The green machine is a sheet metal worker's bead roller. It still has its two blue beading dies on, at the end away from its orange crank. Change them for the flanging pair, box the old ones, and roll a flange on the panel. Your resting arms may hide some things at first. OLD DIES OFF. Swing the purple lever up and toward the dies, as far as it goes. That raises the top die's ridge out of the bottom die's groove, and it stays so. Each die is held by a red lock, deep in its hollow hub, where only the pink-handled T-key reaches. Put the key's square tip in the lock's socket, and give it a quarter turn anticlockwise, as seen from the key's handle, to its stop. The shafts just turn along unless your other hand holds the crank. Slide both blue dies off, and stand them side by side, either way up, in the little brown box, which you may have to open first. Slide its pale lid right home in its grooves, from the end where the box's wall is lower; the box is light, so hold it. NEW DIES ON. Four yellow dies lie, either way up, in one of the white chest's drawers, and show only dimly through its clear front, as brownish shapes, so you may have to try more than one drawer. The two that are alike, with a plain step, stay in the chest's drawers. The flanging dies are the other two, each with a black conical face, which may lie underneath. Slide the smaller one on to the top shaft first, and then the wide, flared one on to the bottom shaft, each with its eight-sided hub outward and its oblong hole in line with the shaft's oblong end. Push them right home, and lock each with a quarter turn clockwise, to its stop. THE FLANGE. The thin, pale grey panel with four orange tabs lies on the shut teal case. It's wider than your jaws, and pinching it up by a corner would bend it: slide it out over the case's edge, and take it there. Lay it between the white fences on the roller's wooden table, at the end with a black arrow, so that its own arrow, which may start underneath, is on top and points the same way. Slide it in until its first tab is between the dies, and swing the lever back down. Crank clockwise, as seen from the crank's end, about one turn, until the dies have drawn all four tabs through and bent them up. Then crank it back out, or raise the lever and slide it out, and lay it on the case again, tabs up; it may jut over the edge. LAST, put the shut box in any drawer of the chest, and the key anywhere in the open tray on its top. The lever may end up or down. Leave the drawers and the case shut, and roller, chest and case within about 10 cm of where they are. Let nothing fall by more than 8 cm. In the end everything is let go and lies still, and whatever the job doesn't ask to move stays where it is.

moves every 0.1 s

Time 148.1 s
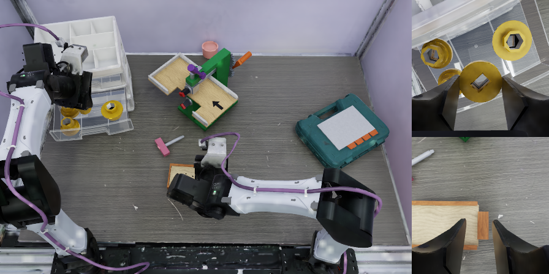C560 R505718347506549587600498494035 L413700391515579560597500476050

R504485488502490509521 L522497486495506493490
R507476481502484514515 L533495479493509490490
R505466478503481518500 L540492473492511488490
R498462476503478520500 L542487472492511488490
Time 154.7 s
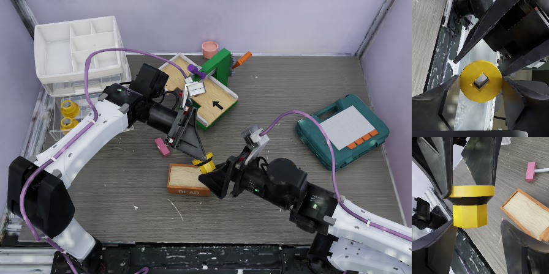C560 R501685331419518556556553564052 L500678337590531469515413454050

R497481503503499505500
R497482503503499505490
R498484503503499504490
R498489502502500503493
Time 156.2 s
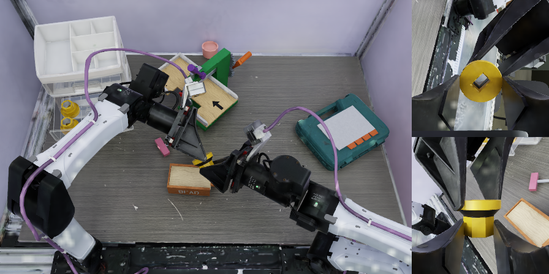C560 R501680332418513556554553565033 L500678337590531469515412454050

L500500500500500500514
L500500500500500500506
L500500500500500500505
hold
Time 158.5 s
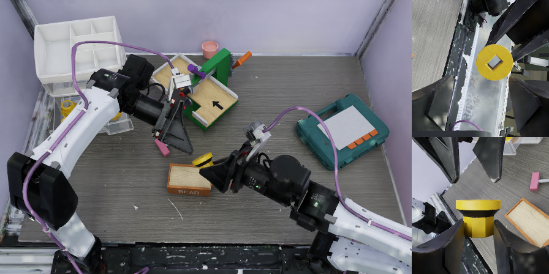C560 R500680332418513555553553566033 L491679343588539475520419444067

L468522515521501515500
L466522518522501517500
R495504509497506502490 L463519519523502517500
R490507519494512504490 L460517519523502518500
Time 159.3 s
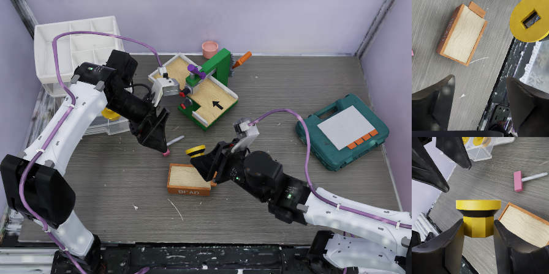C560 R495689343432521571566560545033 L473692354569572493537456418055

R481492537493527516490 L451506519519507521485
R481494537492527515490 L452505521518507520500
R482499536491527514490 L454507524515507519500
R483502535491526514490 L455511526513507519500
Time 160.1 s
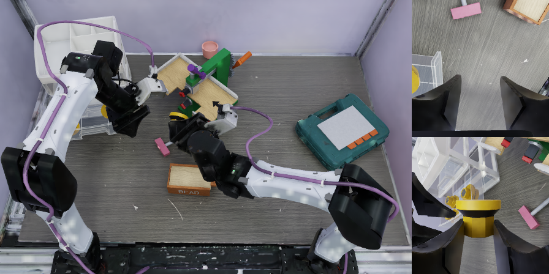C560 R481691368470523592561579500033 L451699369542591507534491406047

R488520528487526508490 L454511526507508518500
R489524527487526506490 L454509526506509519500
R491526527486526505490 L454509525505509519500
R493528527486526504490 L453509525504509519500
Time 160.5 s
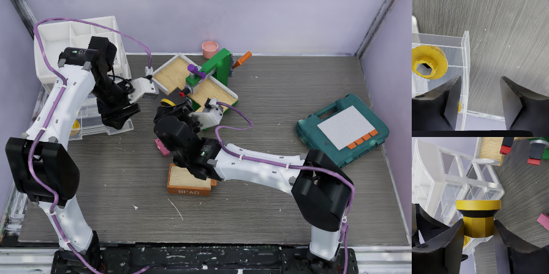C560 R472693379488531594549585478033 L440703377528596510526502404047

R501528528486525503490 L451509522503509519500
R509528527487523501490 L450508522503509519500
R518526518490517497490 L462504515502507515500
R528522514493512495490 L464502513501507514500
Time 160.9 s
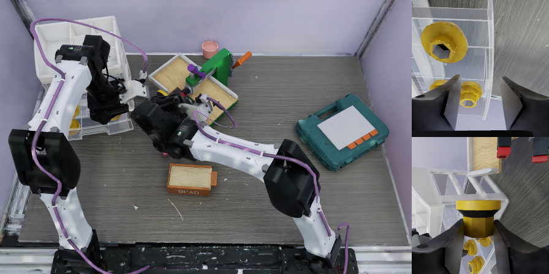C560 R469697388502540592537585462033 L429706383514599510518507402047

R530519509495507493490 L467501512501506513500
R527514508497504493490 L466501513501506513500
R523513505497503493490 L471501508500504510500
R516511499498501494490 L474500507499503509500
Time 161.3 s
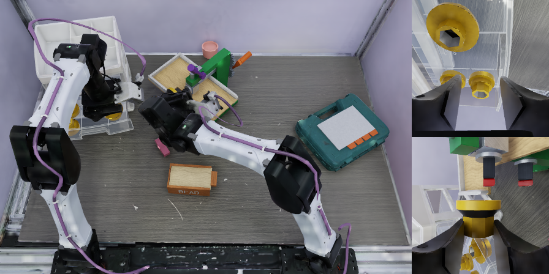C560 R475699392507541591536584459033 L423707386506599510512509401047

R510507495498500495490 L477499506499503508500
R507506493498499495490 L478499506499502508500
R507505493498499495490 L478500503499502507500
R507504493498499495490 L479500502498502507500
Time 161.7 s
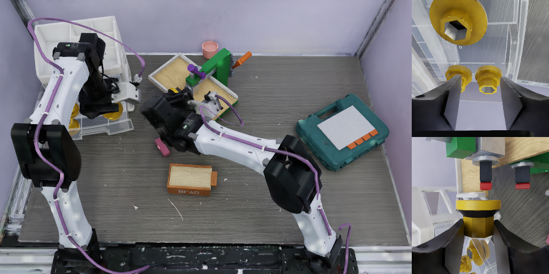C560 R476700392508542590537583458033 L420708388501599510509510401047

R506503493499499496490 L480499502499502506500
R505499495 L480499503499502506500
R504496496 L482499502499501506500
R502493499 L485499501499500505500
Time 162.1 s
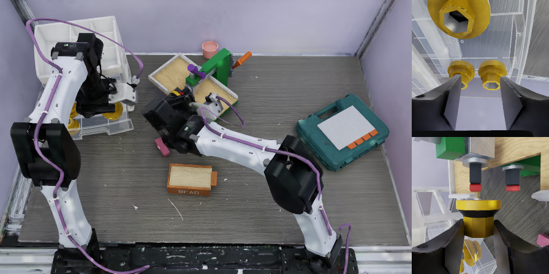C560 R477702391509543590540581458033 L417708389497599510506510401047

R501495499 L487499501499500504500
L489498500
L490498500
R501502500 L490497500
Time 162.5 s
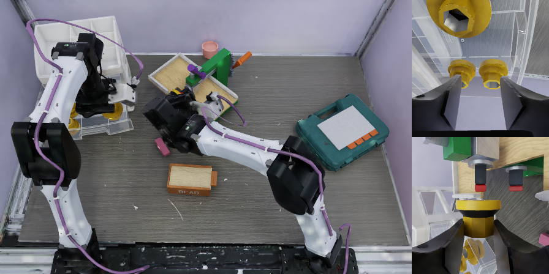C560 R477700391508542590539582458033 L416708389496599510505510401047

L490497500
L491498499
L494500497
L497501497
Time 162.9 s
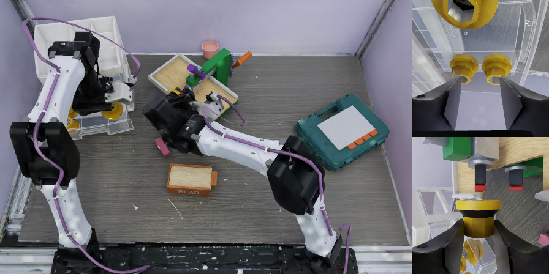C560 R477700391508542590539582458033 L414708390494599511506511401047

L500501497
L500501497
L501501497
L501501498
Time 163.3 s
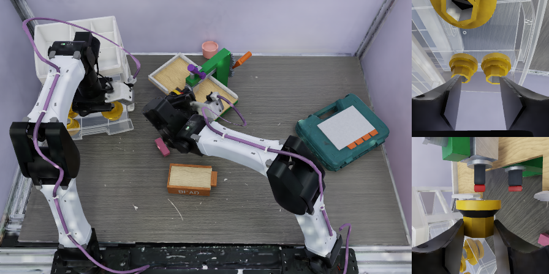C560 R477700391508542590540582458033 L414708390494599510506511401047

hold
hold
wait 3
R501502502
R503502504
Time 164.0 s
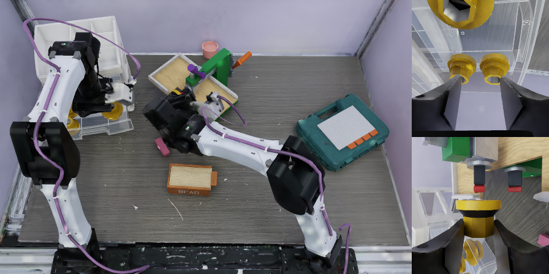C560 R478701391509542590540582458033 L414708389494599509506510401047

R503502504
R502500505
R502498506
R502497507
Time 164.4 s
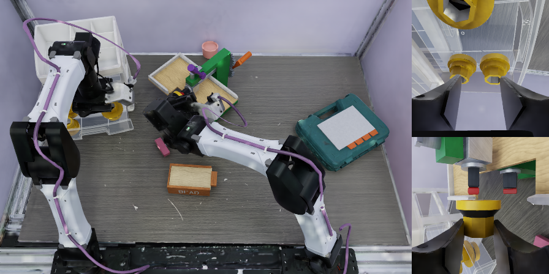C560 R479702391510543590541581457033 L414708389494599509506510401047

R501496506
R499496505
R498495504
R498495503
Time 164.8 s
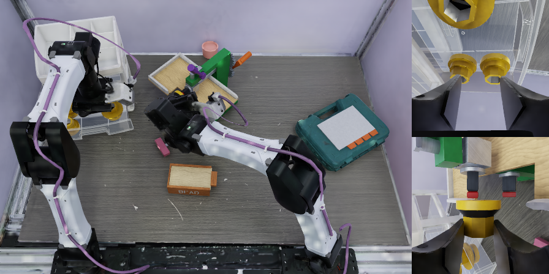C560 R479702392510543590541581457033 L414708390494599509506510401047

R498495503
R498496503
R498496502
R498497500
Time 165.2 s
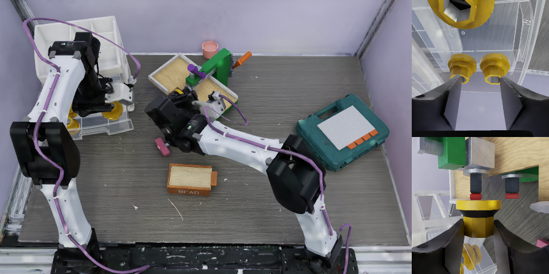C560 R479702393510542590540581458033 L414708390494599509506510401047

R498498500
R499498499
R499498499
R499498499
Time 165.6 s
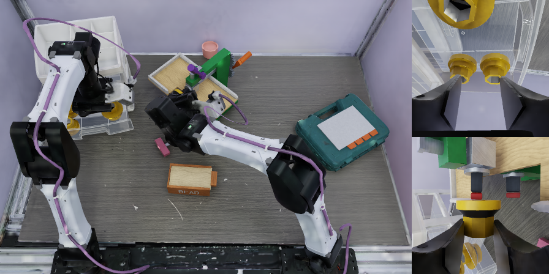C560 R479702393509542590540582458033 L414708390494599509506510401047

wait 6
R501499500
R502499500
R503499501
R503500502
R504502502
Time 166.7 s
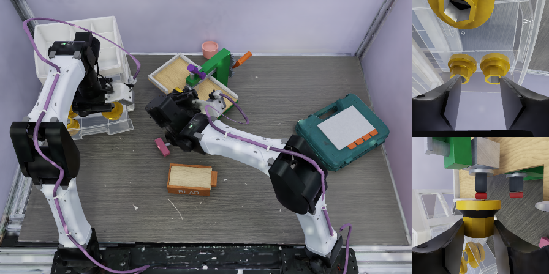C560 R479700393508542590539582458033 L414708390494599509506510401047

R504503503
R503504502
R503503502
R503503502
R503503502
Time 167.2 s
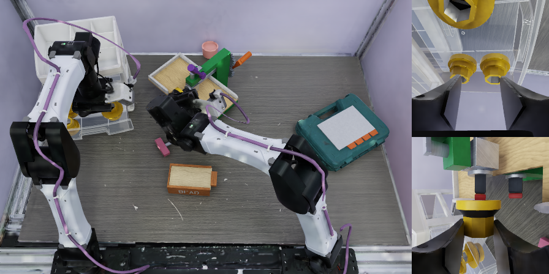C560 R479701393508542590540582458033 L414708390494599509506510401047

R503503502
R502501501
hold
hold
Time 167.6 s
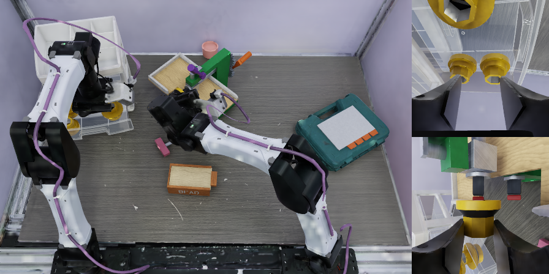C560 R480701393508542590540582458033 L414708390494599509506510401047

hold
R504500504
R507501507
R507501507
R507501507
R505501505
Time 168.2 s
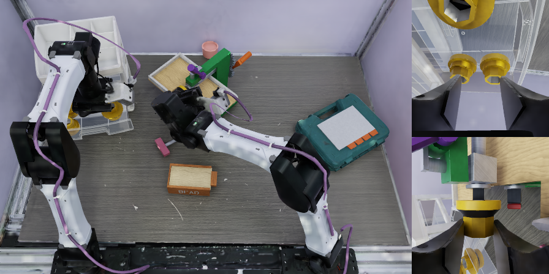C560 R482701396509542590539582458033 L414708390494599509506510401047

R505501505
R505501505
R506501506
R506501506
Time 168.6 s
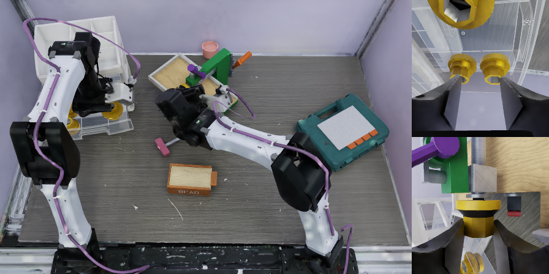C560 R484701398509542590539582458033 L414708390494599509506510401047

R504501504
R502501502
R502500502
R502501502
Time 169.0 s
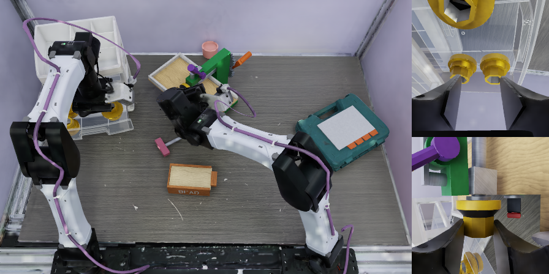C560 R484701398508542590540582458033 L414708390494599509506510401047

R502500502
R502501502
R502500502
R502501502
R502500502
R502500502
R502500502
R502500502
R502500502
R502500502
R502500502500501500514
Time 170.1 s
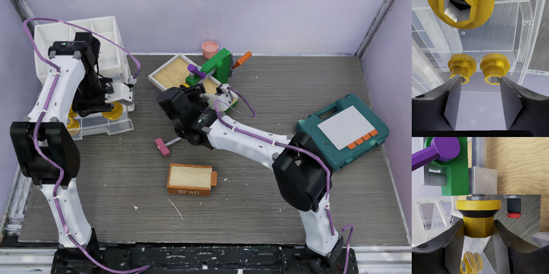C560 R484701398508542590540582458033 L414708390494599509506510401047

R501500501
hold
R494500495500499500491
R494500495500499499490
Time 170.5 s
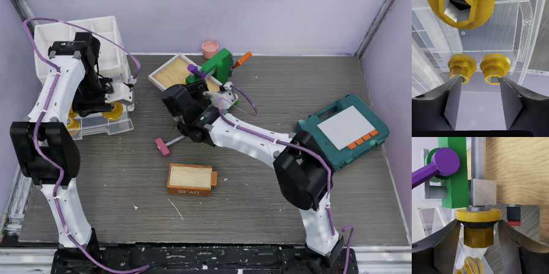C560 R486701399509543590539582458043 L414708390494599509506510401047

R494500495500499499491
R496500496500500499495
R497500497
R498500498
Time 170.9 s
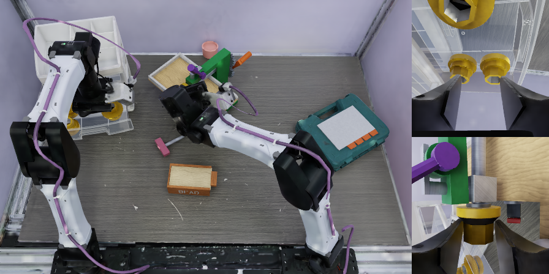C560 R485701399508543590539582458038 L414708390494599509506510401047

hold
R499500500500501500514
R499501500500500500514
R498501500500500500511
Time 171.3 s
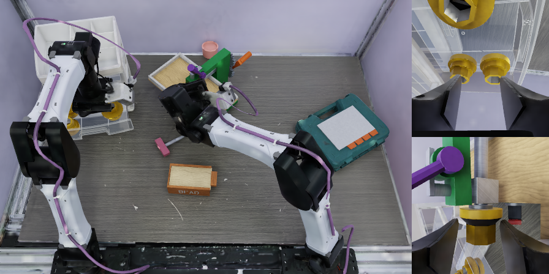C560 R486700399510542590539582458050 L414708390494599509506510401047

R497504499
R497504499
R497505499
R497504499
R497504499
R491501487
R486497474
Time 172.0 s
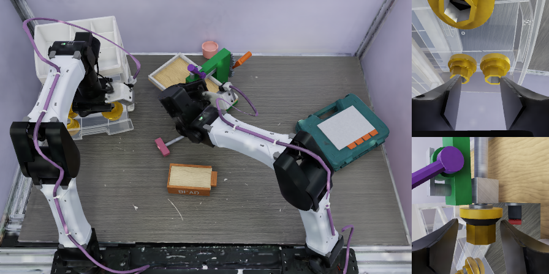C560 R485700398510542590539582458050 L414708390494599509506510401047

R494491466497498501500
R507484464496498501500
R529478471495498501500
R544474476494498501500
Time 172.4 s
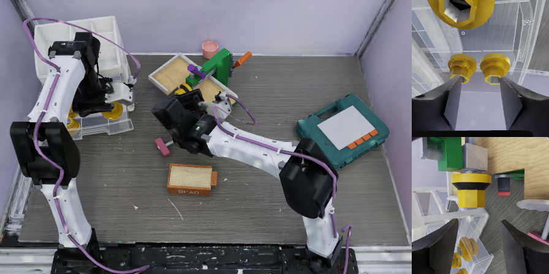C560 R484698388506546589541580456050 L414708390494599509506510401047

R548481487491495502500
R549491498488494503500
R546505512485491502490 L511501505499506501500
R539513518483488501490 L522503510497512503500
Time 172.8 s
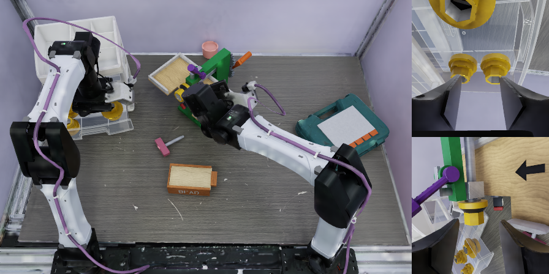C560 R499693390503553585538578450045 L415707390494599510505510401047

R532514521484485501492 L531506515496517505500
R527511520486484503500 L537510515493520506500
R524503520490482505500 L531516508492516506500
R523497522492482507500 L523519504491510505500
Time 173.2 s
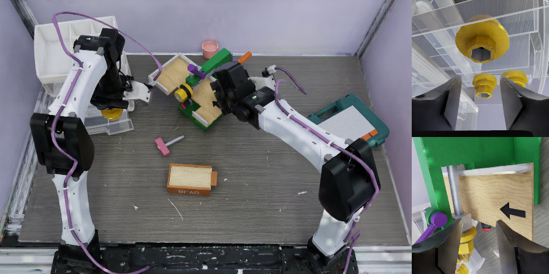C560 R511696398494564577540572443041 L427711396494599508487507401047

R523494521494481508500 L510514498493505504500
R524492521496481508500 L502507497495502504500
R525493518498481508500 L497502495497501503500
R525494516499481508500 L496499495498501503500
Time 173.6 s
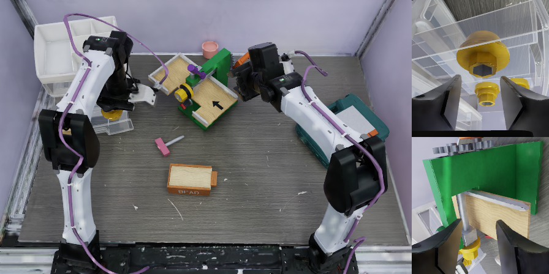C560 R523694406481566572540572444041 L429713397493600504485503401047

R524494518500481508500 L497500496498501503500
R523492522502482508500 L497500496498501503500
R520493527503483507500 L497500496498501503500
R518497529503484506500 L498500497
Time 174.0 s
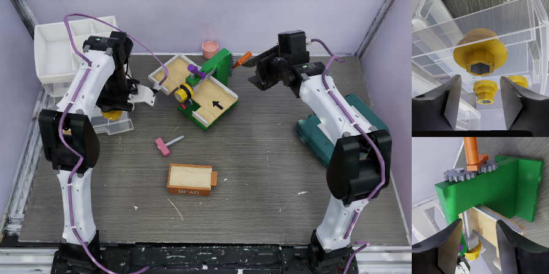C560 R533693415470565570541575448041 L428713396491600503485502401047

R514502532503485504500
R513505532502486504500
R507505520502488503500
R505507517502490502500
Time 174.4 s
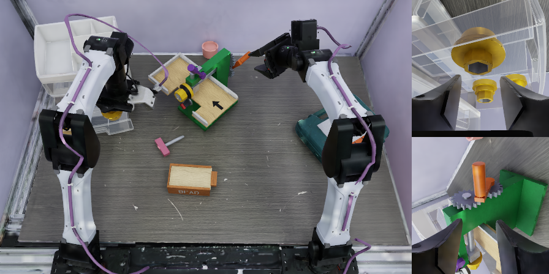C560 R538695425463563568543577452041 L428713396490599503484501401047

R504507515502491502500
R504504519503492502500
R506504515503494502500
R503506510501495502500
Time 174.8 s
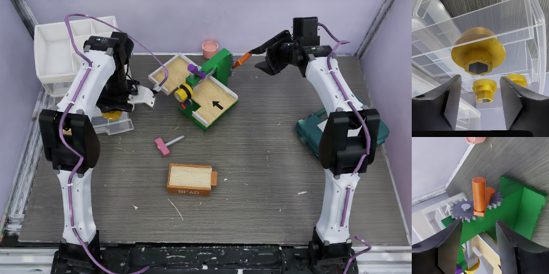C560 R538698430459562567544577454041 L428713396490599503484501401047

R499505508501496501500
R495503509502496501500
R495504508502496501500
R495505507502497501500
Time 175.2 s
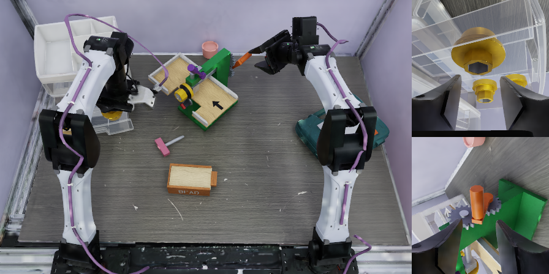C560 R538700433459563566544577454041 L428713396490599503484501401047

R496504508502497501500
R495502509503497501500
R495500509503497501500
R495499506503497501500
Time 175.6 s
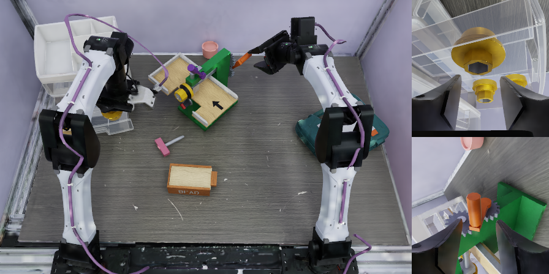C560 R538702434459563566544577454041 L428713396490599503484501401047

R495498504503497502500
R495497502503497502500
R495497502503497501500
R496497502503497501500
R496497502503497501500
R496497502503497501500
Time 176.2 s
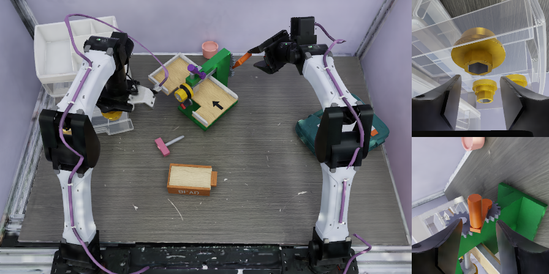C560 R538702435459562566544578455041 L428713396490599503484501401047

R496498502502497501500
R497499501
R498500501
hold
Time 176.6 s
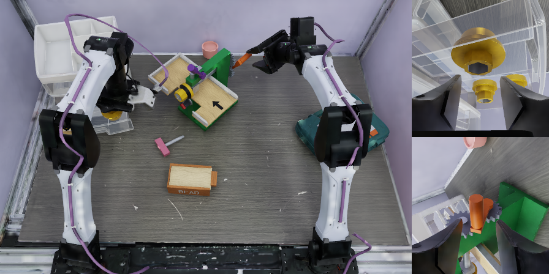C560 R537702435457561566544578456041 L428713396490599503484501401047

R500497500
R500497500
hold
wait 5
R497502504 L503506501
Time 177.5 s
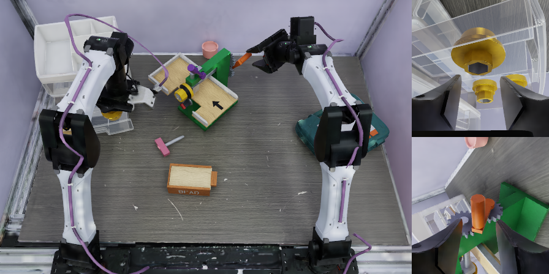C560 R537702435456561566544579457041 L428713396490599503484501401047

R494506509 L506513501
R492510512 L507517501
R491519512 L508521500
R492523510497501500500 L505514501
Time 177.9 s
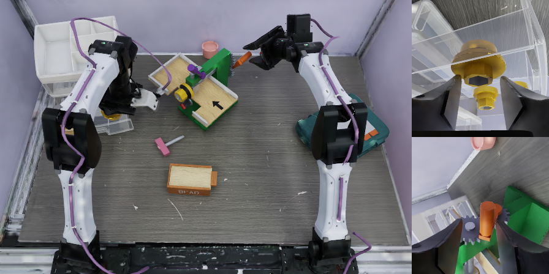C560 R534702439455559567545580459041 L430717395490599502482500402047

R493521510498502500500 L503509502
R497513508 L501505502
R499506507 L500504501
R501502506 L500504499
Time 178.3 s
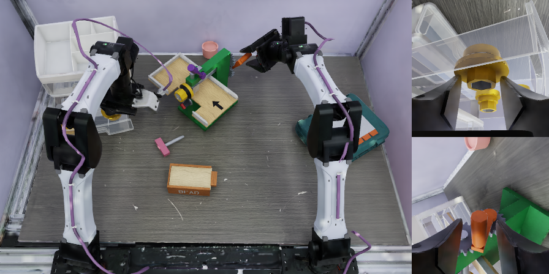C560 R533706440455561565545579458041 L430718396490599503482501402047

R502501505 L500504499
R502503504499503500488 L500504499500498500474
R502504503499502500488 L500502499500499500474
R501504502499501500491 L500501499500499499482
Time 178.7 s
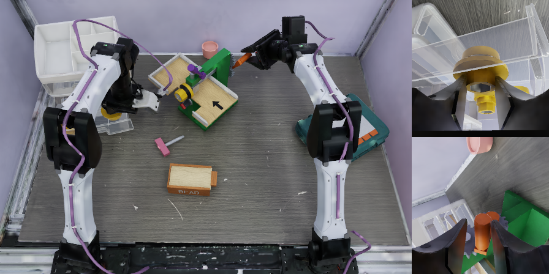C560 R533706441456560567545579458029 L430719396490599503484501401033

R500504500 L500501499500500500489
R500503500 L500501499500500500489
L500501499500500500489
R500500499500500500479
